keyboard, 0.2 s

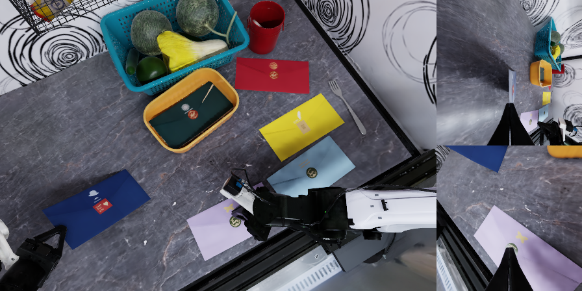R 47 687 41, -65 76 2, 43 35 84, 0. L -325 606 1, 13 66 74, 54 -67 50, 2. Camera 743, 0 96 30, 100 0 0

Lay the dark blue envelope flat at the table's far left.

L> a28 r11 w46 i2 q2 l3 x2
